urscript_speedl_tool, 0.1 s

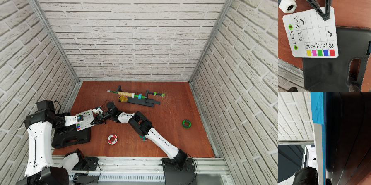R -342 812 362, -83 1 -56, 1 100 -1, 3. L -416 678 300, 4 94 34, 24 33 -91, 61. Camera 881, 0 78 63, 100 0 0

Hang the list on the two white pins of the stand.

speedl(in_tool([-0.096, -0.075, -0.085, -0.14, 0.29, -0.09]), a=5) # right
rq_move(255) # right
speedl(in_tool([0.000, 0.000, 0.000, 0.00, 0.00, 0.00]), a=5) # left
rq_move(90) # left
